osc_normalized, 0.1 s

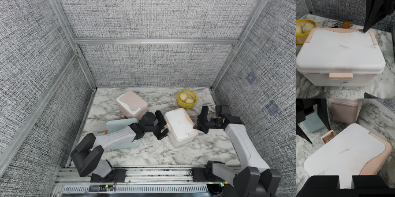R 234 -232 168, 34 69 -64, 89 -45 -1, 0. L 235 -38 136, 27 -83 -48, -94 -33 4, 74. Camera -121 66 900, 63 -1 -77, -1 -100 0

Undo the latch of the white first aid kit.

[0.000, 0.000, 0.000, 0.000, 0.000, 0.000, 1.00, 0.002, 0.002, 0.006, 0.000, 0.000, 0.000, -0.99]
